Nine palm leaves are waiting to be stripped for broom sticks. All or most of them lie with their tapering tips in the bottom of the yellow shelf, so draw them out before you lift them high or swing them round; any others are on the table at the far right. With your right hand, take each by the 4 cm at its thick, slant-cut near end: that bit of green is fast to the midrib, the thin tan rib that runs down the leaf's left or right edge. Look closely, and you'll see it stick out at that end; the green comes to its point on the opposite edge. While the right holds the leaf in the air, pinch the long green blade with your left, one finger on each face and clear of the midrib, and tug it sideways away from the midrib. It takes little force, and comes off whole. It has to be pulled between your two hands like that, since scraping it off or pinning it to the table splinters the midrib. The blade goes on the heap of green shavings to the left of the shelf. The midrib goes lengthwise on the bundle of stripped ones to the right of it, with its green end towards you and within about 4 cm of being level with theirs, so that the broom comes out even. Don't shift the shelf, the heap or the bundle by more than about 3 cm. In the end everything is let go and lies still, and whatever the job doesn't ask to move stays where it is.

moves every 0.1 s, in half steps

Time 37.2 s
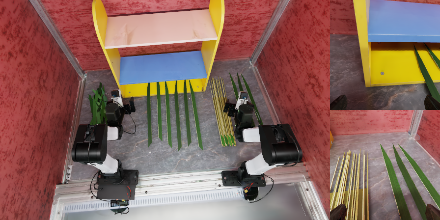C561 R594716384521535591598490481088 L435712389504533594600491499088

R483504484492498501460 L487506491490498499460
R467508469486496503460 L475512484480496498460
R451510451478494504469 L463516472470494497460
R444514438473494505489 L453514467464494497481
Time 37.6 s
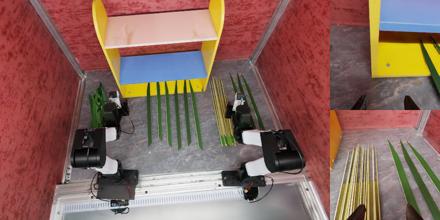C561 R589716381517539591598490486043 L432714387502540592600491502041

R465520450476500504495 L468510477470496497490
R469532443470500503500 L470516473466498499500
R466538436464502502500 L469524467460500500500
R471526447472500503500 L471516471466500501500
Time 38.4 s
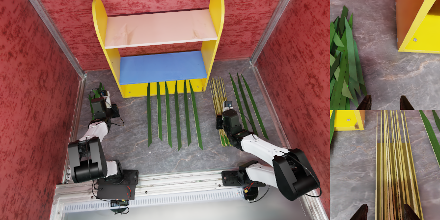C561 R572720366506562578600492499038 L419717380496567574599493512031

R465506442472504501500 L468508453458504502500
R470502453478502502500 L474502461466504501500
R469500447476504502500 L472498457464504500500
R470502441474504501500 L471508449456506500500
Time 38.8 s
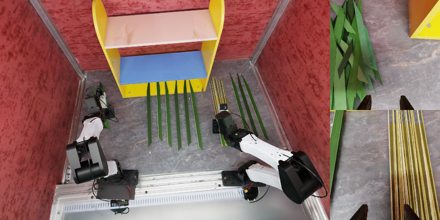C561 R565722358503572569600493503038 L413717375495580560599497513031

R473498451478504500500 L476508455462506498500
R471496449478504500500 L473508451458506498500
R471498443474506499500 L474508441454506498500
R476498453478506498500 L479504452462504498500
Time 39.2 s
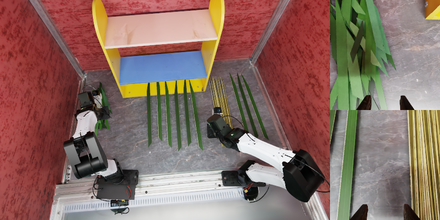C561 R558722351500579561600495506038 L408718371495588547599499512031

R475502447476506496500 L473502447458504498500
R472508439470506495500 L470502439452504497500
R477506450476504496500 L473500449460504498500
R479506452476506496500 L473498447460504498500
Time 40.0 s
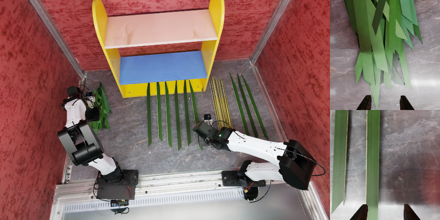C561 R547725337501591542599495509038 L398718362496598518599502511031

R492506475488504497500 L492496459474502497500
R488508475486502497500 L487494465476502498500
R490506477488502497500 L489494467478502498500
R492502481490504497500 L491494469480500496500
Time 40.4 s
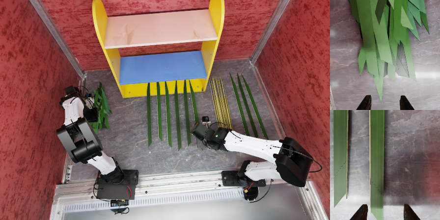C561 R545727334501593537599495509038 L396718359497600509600502509031

R492502483492502497500 L493494471480500496500
R492502483492502497500 L493494471480500496500
R494502483492502497500 L491494471480500496500
R495500487494502497500 L495494473484500496500
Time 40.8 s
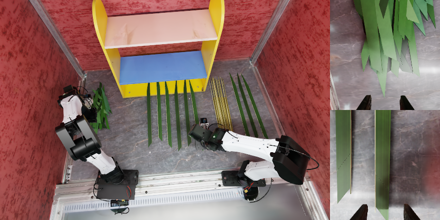C561 R543728332501594533599495510038 L395718358498600504600502509031

R499496492496502498500 L498494476486500497500
R503496494 L502494480488500497500
R502494496 L502492482490500497500
R504494496 L502494484492500497500
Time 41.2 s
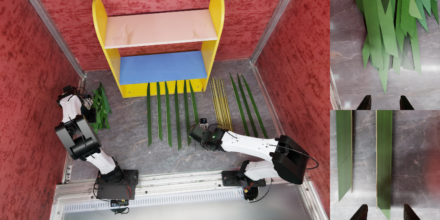C561 R543729331501595533599496509038 L394718357498600502600502509031

R504494496 L502494484492500497500
R504496498 L501494486492500497500
R504498498 L501496490
L503500494
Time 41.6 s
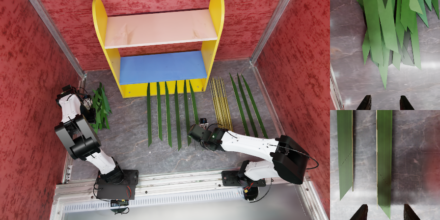C561 R543728331502595532599495509038 L395718356499600499600501509031

L502502496
hold
hold
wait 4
R492522499500502498500 L528498497500492502500
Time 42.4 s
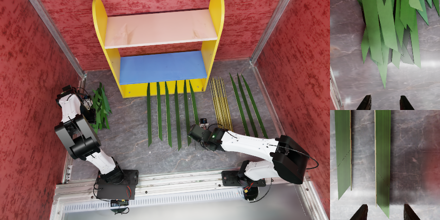C561 R543728331503595532599494509038 L395718355499600498600501509031

R488540497 L553496493500486504500
R486544497500504500500 L555496489498484504500
R494532499 L557488492502482504500
R500522500504504504500 L545486492502478504500
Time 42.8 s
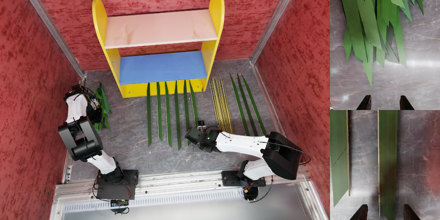C561 R542733330504595531599493508038 L403718355498600496599502513031

R502518498 L541490488500478504500
R504516496 L538492486500482504500
R506516497 L534492485500484502500
R508514497 L528492485500486502500
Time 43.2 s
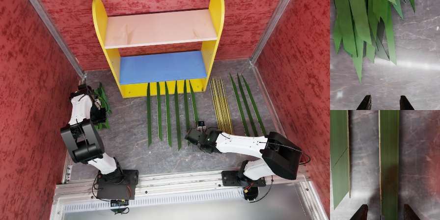C561 R541734330503595532600494507038 L408717354497600495598504520031

R508516497 L523492486500488502500
R508514497 L525492486500490502500
R508516497 L525492486500490504500
R509514495 L523492486500490504500
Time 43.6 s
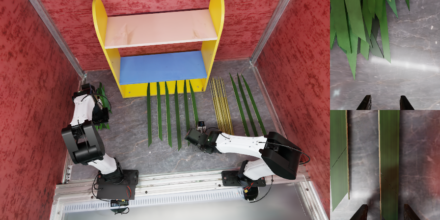C561 R541735330503595532600494507038 L410717354497600495597504523031

R509514495 L515494487500492502500
R509512495 L509494487500494502500
R508512497 L505496488
R510512497 L505496488
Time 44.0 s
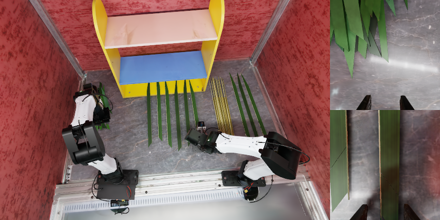C561 R541735330503595532600495507038 L412717354497600495597505526031

R510512497 L505496488
R508508497 L505496488
R509508495 L505496490
R509508495 L502496496
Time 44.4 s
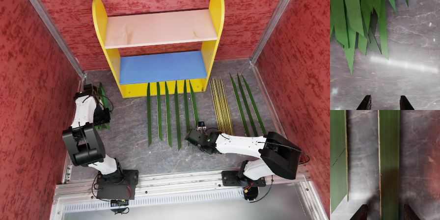C561 R541736331502594533600495507038 L412716352496600495596505526031

R509508495
R509508493
R509508493
R509508493496500498481 L531498495498492500500
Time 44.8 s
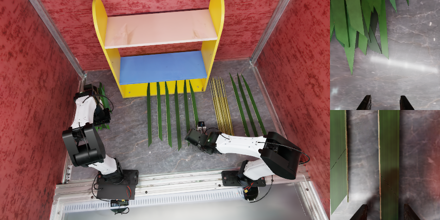C561 R541736331502594534600495507033 L412716352496600495596506527031

R509508493496500498481 L559496492496482502500
R509508491494500497489 L563494490496482502500
R507508491494500497479 L565492488496474502500
R507508491494500497479 L568492485496468504500
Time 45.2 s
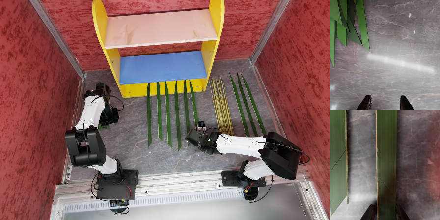C561 R541736331502594535600495507021 L423715351495600493595507532031

R507508491494498497480 L578492483494466503500
R507508491494500497480 L564494484496470504500
R507494487504500498480 L556494485496468504500
R506480482514500499490 L554492487496468504500
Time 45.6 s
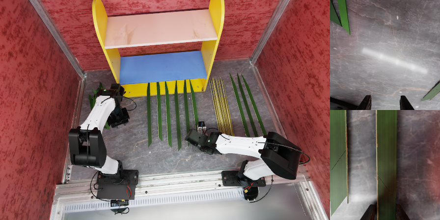C561 R541735330503593536600495507021 L435715349494599490590510542031

R511466473513494487490 L555490489496470504500
R513450473508490477490 L553488491496474502500
R509438473509488467490 L551486495496472502500
R501428468510486463490 L555486497494470499500
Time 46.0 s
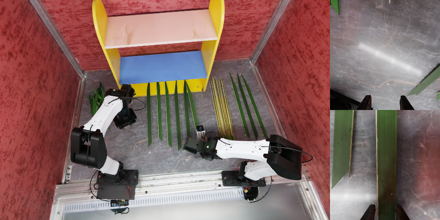C561 R541730324510592539598484515021 L443713347493599488585512551031

R502440458510482455490 L563488496492470499500
R511454453511482449490 L565490492492470499500
R512464457513482447490 L563492490492470499500
R508466463517482449490 L561490490490470499500
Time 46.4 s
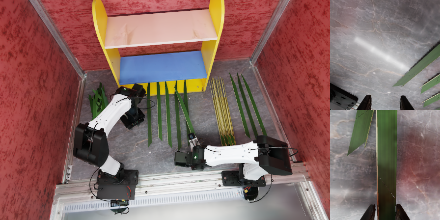C561 R539726315525586544588461527021 L453711345494599486579513559031

R499466474521480454490 L561490490490470499500
R492468481522478456490 L563490490490470499500
R488470495524474456490 L561492488490472499500
R483470504524472458490 L561490488490472499500
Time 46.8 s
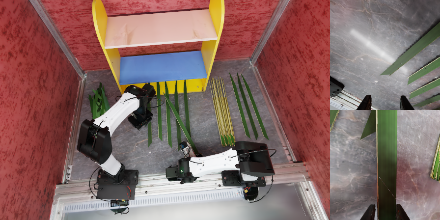C561 R535725311537575555573440533021 L463710344496599484573514567031

R480468516526470458490 L561492488488472501500
R476466524528468459490 L561492488488472501500
R473464533528464459490 L561494488488474501500
R470462539530462459490 L560494486488474501500
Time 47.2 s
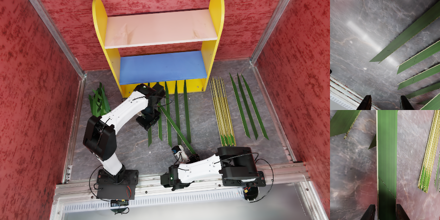C561 R530724312540562568556425535021 L472708343498598482565515574031

R467458545530460459490 L560494486488476501500
R463456549530458457490 L562496486488476501500
R459454550532458457490 L562498486488476501500
R459452552532458457490 L562500486488478501500
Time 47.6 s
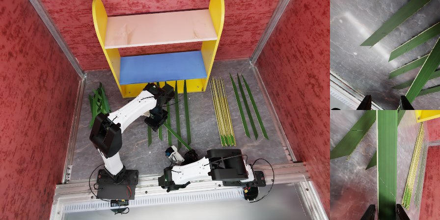C561 R525722318536545582536413532021 L482708341500598480558517579031

R468456539525470468490 L541502490490482501500
R470456537523472470490 L537502492490484503500
R470456535523474472490 L535502491490486503500
R470458535523474470490 L539504494490486503500
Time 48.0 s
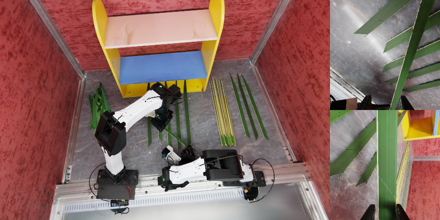C561 R521719322530533590522406527021 L488707340501598479553517583031

R477464528518480476490 L529506491490490501500
R478464522516482479490 L521506490490490503500
R478466520514484481490 L519504492492492501500
R478468518514484479490 L523504494492494501500
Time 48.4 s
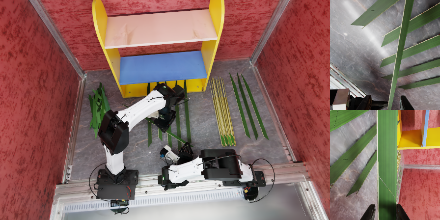C561 R519717324525525593514404522021 L491708340501598478550518585031

R480470518514486479490 L525506494492494501500
R480470518514486481490 L524506496492494503500
R480468518514486481490 L523506494492494503500
R482472516512488483490 L517506494492494503500
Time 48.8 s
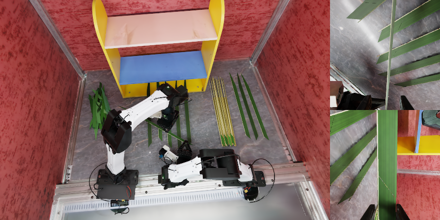C561 R517715326521519596508402518021 L495708340502598478548518586031

R485476511509490487490 L511506493492496501500
R489480507507494489490 L507506493492496501500
R491482505505496490490 L505506494492498501500
R491484505505496490490 L505506494492498501500
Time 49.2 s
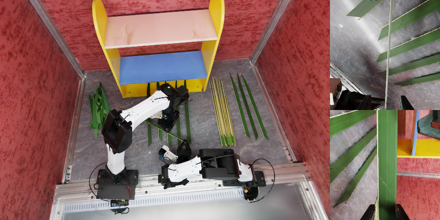C561 R516714327520517596505401516021 L495708339502597478547519586031

R491484505503496492490 L505506494492500501500
R493486505503498492490 L505506494492500501500
R496490504 L502504496492500501500
R498494502
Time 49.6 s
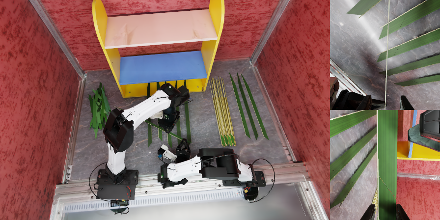C561 R515713327519515597502401515021 L496709339502597475547521586031

hold
hold
hold
hold
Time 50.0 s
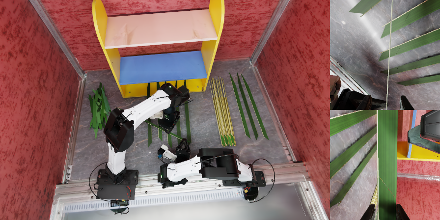C561 R515712327519515597501401515021 L496708338502596474547522585031

hold
hold
hold
L500528498
L498548496
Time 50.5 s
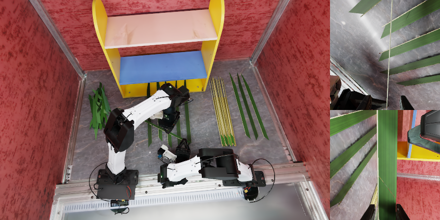C561 R515712327519515597501401515021 L495710338501596473547523585031

L498554496502502498500
L502534502504502496495
L509512509507500493495
L509502509507500493486
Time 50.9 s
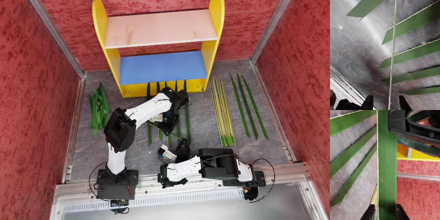C561 R515712327519515597501401515021 L495715337500596472547524585027

L505502507505500494489
L504502504504500496494
L504500504
L504502502
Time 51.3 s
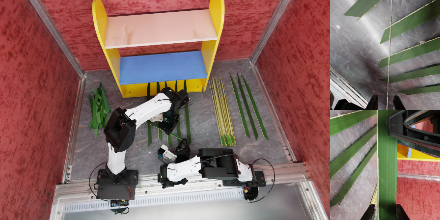C561 R515712327519515597501401515021 L495715338501596473548523585016

hold
L500500502502500498484
L500496502502500498484
L500494502
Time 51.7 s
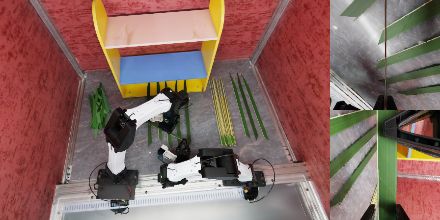C561 R515712327519515597501401515021 L495716338501596474549523584002

L500494500
L500494500
L500496500
L500482502
